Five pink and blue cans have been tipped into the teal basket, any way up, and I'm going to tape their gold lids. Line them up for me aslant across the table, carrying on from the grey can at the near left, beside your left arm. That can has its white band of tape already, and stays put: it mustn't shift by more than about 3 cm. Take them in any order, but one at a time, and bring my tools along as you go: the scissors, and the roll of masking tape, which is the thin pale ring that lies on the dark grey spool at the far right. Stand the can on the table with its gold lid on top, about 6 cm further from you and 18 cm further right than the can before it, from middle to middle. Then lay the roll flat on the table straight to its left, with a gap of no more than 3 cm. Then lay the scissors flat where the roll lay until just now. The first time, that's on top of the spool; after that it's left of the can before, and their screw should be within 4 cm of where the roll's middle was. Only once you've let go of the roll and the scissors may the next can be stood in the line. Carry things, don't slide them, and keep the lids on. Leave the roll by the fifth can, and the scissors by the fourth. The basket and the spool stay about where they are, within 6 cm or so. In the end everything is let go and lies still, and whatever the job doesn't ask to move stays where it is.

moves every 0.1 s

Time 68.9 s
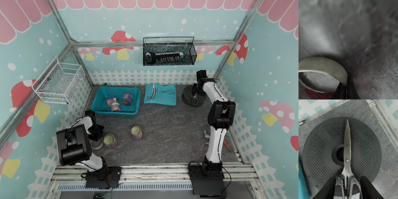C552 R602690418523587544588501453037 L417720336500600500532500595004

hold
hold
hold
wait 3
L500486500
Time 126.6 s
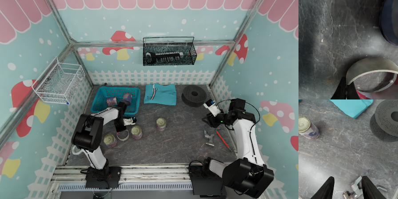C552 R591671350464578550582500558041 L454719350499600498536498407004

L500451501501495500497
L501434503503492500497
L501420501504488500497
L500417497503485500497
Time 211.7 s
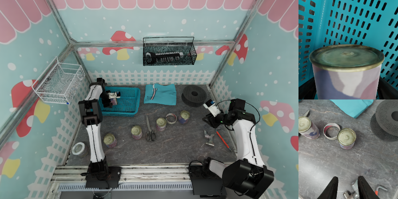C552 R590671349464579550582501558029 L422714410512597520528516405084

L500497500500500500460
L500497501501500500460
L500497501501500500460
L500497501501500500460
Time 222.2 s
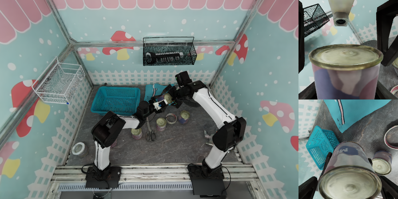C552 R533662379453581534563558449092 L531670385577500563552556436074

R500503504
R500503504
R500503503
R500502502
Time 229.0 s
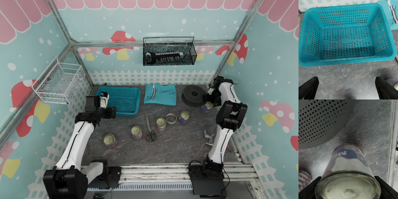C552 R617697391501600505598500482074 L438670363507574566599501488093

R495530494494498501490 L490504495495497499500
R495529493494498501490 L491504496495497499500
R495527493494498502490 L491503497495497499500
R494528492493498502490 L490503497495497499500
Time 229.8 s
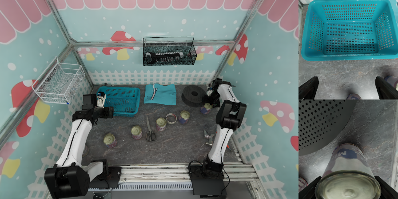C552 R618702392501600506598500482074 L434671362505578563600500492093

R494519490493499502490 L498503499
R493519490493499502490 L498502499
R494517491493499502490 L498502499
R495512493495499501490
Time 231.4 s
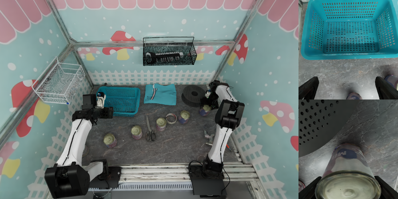C552 R616707390500600501599500483074 L434671362505579561600500492093

R499500497499500501520
R500500497499500501518
R502496506
R503495510505500499500
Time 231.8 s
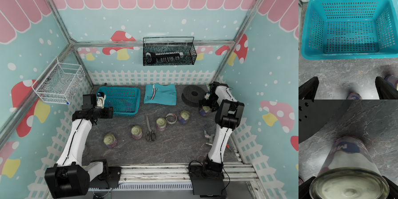C552 R615708387499600496599500483092 L434671362505579561600500492093

R503495511505500499500
R503495511505500499500
R503495510504500499500
R502489508503500499500
R501485505
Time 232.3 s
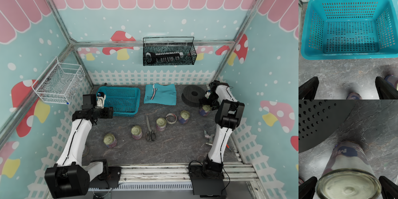C552 R616706390500600500599500484092 L434671362505579561600500492093

R500477500
R498472495
R483468491497500501500
R468466488496500501500
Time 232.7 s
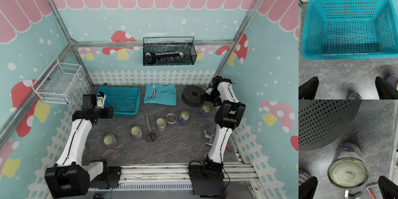C552 R615697392501600503599500484092 L434671362505579561600500492093

R454473485495501501500
R449475485497502501500
R451476486499504500500
R469479487500505500500
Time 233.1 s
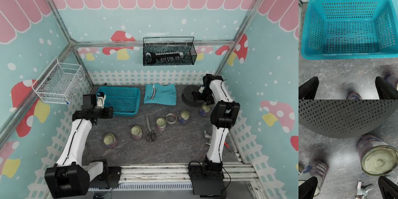C552 R599693390500600500599500487092 L434671362505579561600500492093

R470483487500509499500
R467487487499512498500
R461488486499514497500
R468488488500511497500
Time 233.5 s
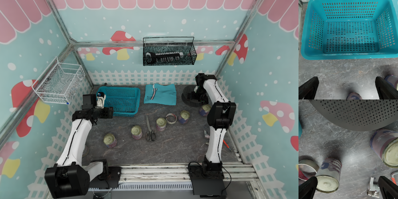C552 R587691389500600500598500481092 L434671362505579561600500492093

R470487487501512496500
R471486487501514496500
R466485488502515495500
R473487489502512496500
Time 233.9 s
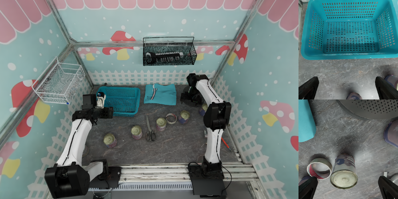C552 R575690388502600501596498473092 L434671362505579561600500492093

R472485489503513496500
R472483491504514496500
R467482491504516495500
R474482493504512496500
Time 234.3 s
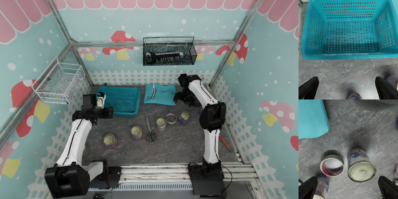C552 R564688386504600503594497465092 L434671362505579561600500492093

R473487492504513496500
R474496491503514496500
R469499491503516496500
R475500493503512496500
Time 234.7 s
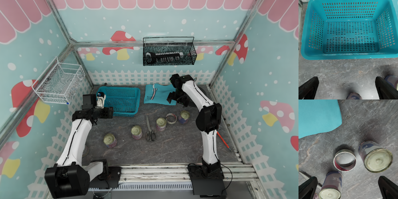C552 R552686384505600506590498457092 L434671362505579561600500492093

R477510494504513496500
R481523494503514496500
R480531493504515496500
R484524495504512497500
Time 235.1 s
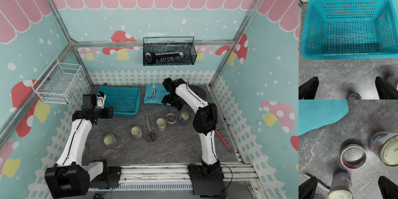C552 R544692381507600506586497449092 L434671362505579561600500492093

R488520498506511498500
R494517501507511498500
R498518500506510498500
R497513500506508498500
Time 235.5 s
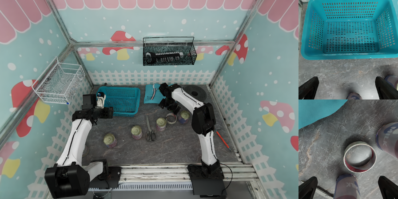C552 R541700379508599507582497443092 L434671362505579561600500492093

R497507501506507499500
R498504501506506499500
R500503500505505498500
R501502499505505498500
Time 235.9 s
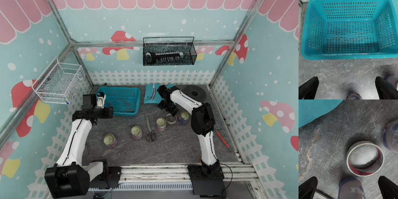C552 R539703379508599509580499440092 L434671362505579561600500492093

R501502499505504498500
R501502498505504498500
R502499498504504498500
R502495499504503498500
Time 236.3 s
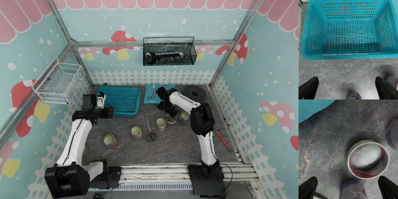C552 R538706379508599510579500438092 L434671362505579561600500492093

R503492500504503498500
R505492499504502498500
R505492499503502498500
R505492499503502498500
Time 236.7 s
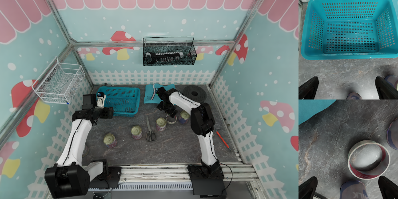C552 R538706379509599511578500438092 L434671362505579561600500492093

R504492499503502498500
R503493499
R502497499
hold
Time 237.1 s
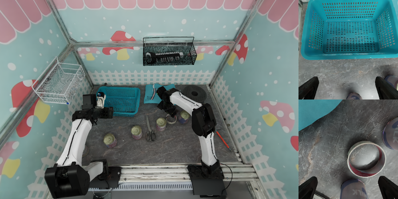C552 R539704379510599514577501437092 L434671362505579561600500492093

R501502499
R501502499
R500502499
R500502499
R500502499
R500502499
hold
R500502499
R500502499
R500503499499500500460
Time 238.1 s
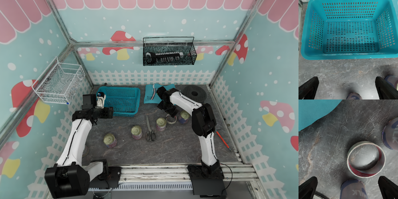C552 R539704379510598514577501436083 L434671362505579561600500492093

R501505499499500500460
R501507500499500500461
R500508500499500500482
R499508502500500501491
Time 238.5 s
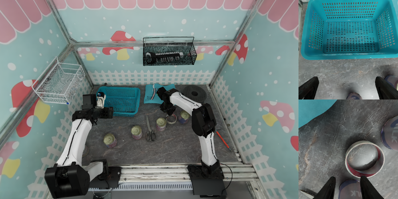C552 R540705378511599513577500436037 L434671362505579561600500492093

R499509503
R499510504
R499509505
R499512505
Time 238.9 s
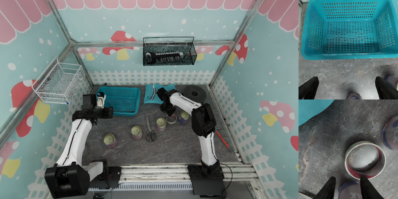C552 R540706378511599513577500436036 L434671362505579561600500492093

R500517505
R500521506
R500523507
R500525508
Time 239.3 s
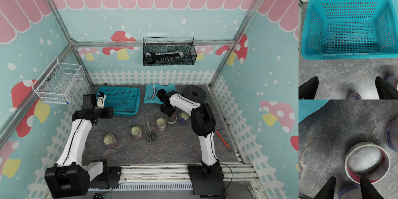C552 R540709378510598514577501436036 L434671362505579561600500492093

R501525507
R501523507
R501518506
R501516506
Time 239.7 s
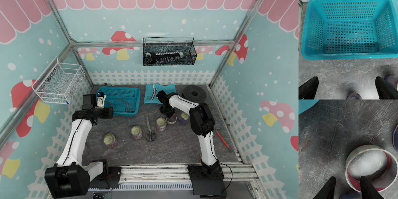C552 R540713379510598514577501436036 L434671362505579561600500492093

R501517505
R502519505
R502521505
R502518504
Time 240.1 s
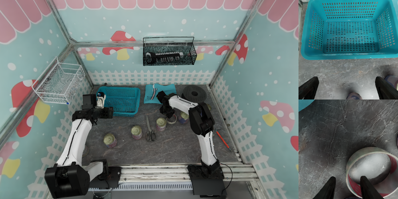C552 R540716380510598514577501436036 L434671362505579561600500492093

R502515504
R501512503
R501511503
R502511503
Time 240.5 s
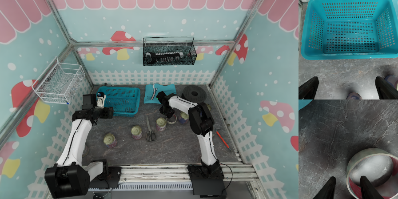C552 R540716380510598515577502436036 L434671362505579561600500492093

R502511502
R502509501
R500506501
R499502501
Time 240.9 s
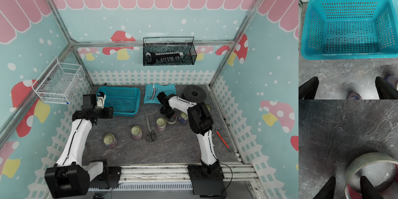C552 R540719380510599513577500436036 L434671362505579561600500492093

hold
hold
hold
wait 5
R500499501500500500463
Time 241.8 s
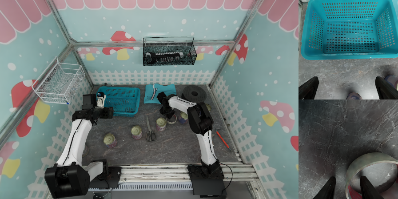C552 R540719380510599513577501437026 L434671362505579561600500492093

R500499501500500500463
R500499501500500500485
hold
hold
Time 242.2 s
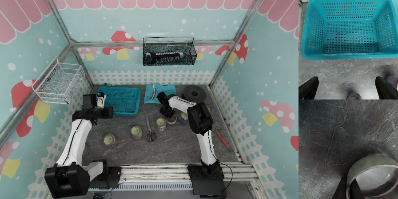C552 R540719381510599513577501437004 L434671362505579561600500492093

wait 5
R500487499
R500474499
R500455499500499500497
R501440498500498501497
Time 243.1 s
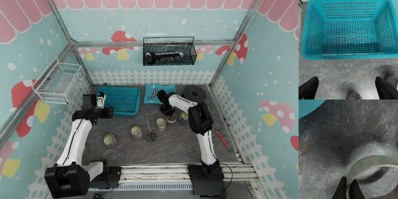C552 R540713381510599512578500437004 L434671362505579561600500492093

R502427497500495502497
R504418494500492502497
R519420496500490503497
R533428497499489502497
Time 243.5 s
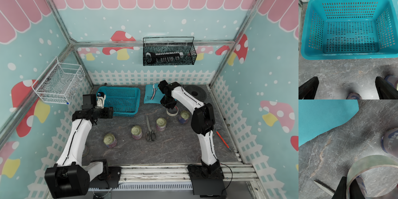C552 R541693384506599514582503442004 L434671362505579561600500492093

R545450499498490501497
R548469501498490501497
R544481502499489501497
R540487505501488502497
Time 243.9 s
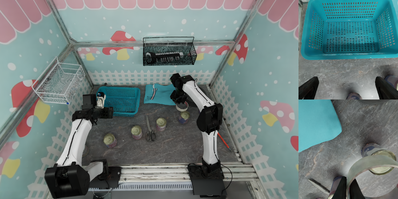C552 R557685388505599512585502447004 L434671362505579561600500492093

R538490506503488503497
R538492508504488503497
R523490508505490503497
R522493511506492503497
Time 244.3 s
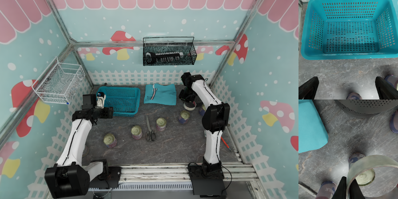C552 R570686390503599510588502453004 L434671362505579561600500492093

R524498511506493502497
R530503513506494502497
R531513513506496502497
R525521513506496502497
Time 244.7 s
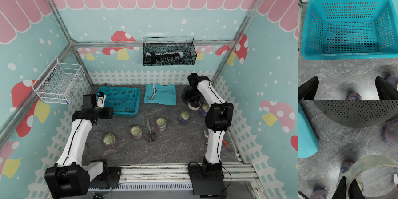C552 R581691392502599510589502455004 L434671362505579561600500492093

R517527512506496501497
R506530512506496501497
R500533511507497501497
R497535510506498501497
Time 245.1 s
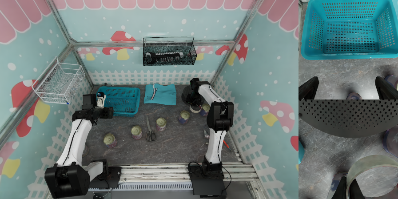C552 R584702392502599511590502457004 L434671362505579561600500492093

R496529509506499501497
R496523511506499502497
R496521510505499502497
R497522508504499501497
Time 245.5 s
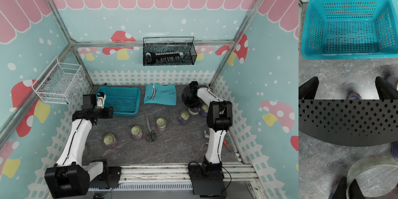C552 R584709394502599513591504458004 L434671362505579561600500492093

R497521505
R497518503
R497515503
R497514503
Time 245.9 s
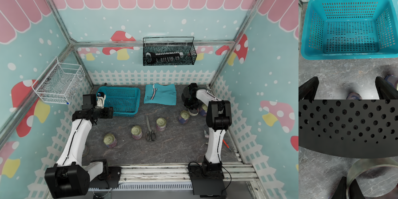C552 R584714394502599514591504458004 L434671361505579561600500492093

R497514503
R497515502
R497513501
R497509500
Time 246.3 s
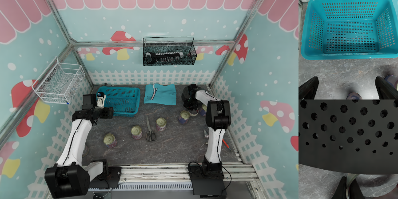C552 R584716395502599514591504458004 L434671361505579561600500492093

R496506500
R497505500
R497505500
R497505499
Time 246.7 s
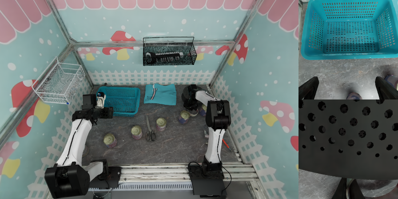C552 R584717395502599515591505458004 L434671361505579561600500492093

R497504499
R498502500
hold
R499499501
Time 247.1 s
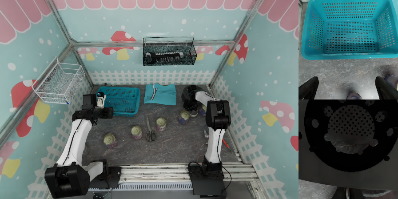C552 R584718395501599515591505458004 L434671361505579561600500492093

hold
hold
hold
R500499500500500500527
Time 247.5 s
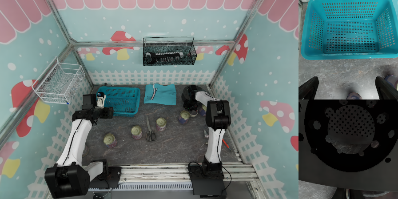C552 R584718395501599515591505458007 L434671361505579561600500492093

R500498500500500500527
R500499500500500500519
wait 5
R499489498
R499478497
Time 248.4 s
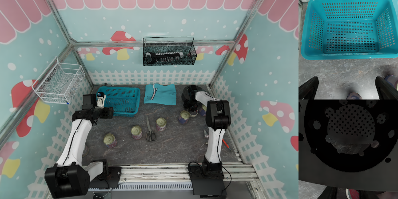C552 R584718394501599515591505458029 L434671361505579561600500492093

R494462498
R489445500504500500500
R473433506508496501500
R459431506510494501500
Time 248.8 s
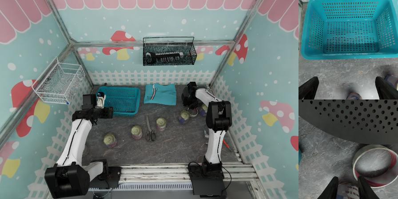C552 R579707395500599517592506462029 L434671361505579561600500492093

R447439504507491501500
R442449500504490501500
R449460497501492500500
R458470494498494500500
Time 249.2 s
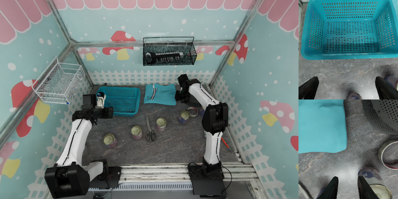C552 R559690396495597524596511476029 L434671361505579561600500492093

R464481493496496499500
R479495494494498498500
R476500491494498498500
R472500489494497498500
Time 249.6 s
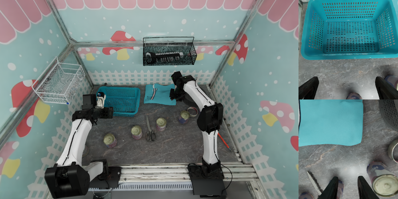C552 R550685395494598521598510481029 L434671361505579561600500492093

R463495489496496498500
R471496492497497499500
R473500488497497498500
R474504486496497498500
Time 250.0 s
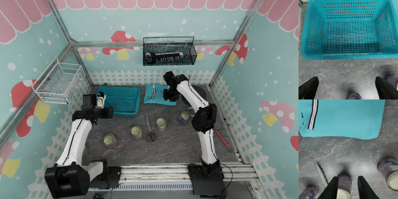C552 R538683392492598519599510488029 L434671361505579561600500492093

R467506484496496498500
R473506489497497498500
R473509486498497498500
R475512484498497498500
